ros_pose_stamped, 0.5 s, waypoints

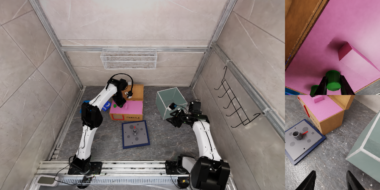R 269 -243 200, 46 61 -65, 79 -61 -1, 50. L 415 118 128, 0 1 -100, -79 -62 -1, 21. Camera -131 -48 905, 65 -1 -76, 0 -100 1
right_pose: {position: {x: 0.2686, y: -0.2425, z: 0.2001}, orientation: {x: -0.815, y: -0.398, z: -0.377, w: 0.189}}
right_gripper: {position: 0.0498}
left_pose: {position: {x: 0.4155, y: 0.1180, z: 0.1277}, orientation: {x: -0.899, y: 0.437, z: 0.000, w: 0.004}}
left_gripper: {position: 0.0214}

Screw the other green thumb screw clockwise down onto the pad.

right_pose: {position: {x: 0.2683, y: -0.2424, z: 0.1999}, orientation: {x: -0.815, y: -0.398, z: -0.376, w: 0.189}}
right_gripper: {position: 0.0495}
left_pose: {position: {x: 0.4166, y: 0.1178, z: 0.1265}, orientation: {x: -0.721, y: 0.693, z: -0.002, w: 0.003}}
left_gripper: {position: 0.0144}
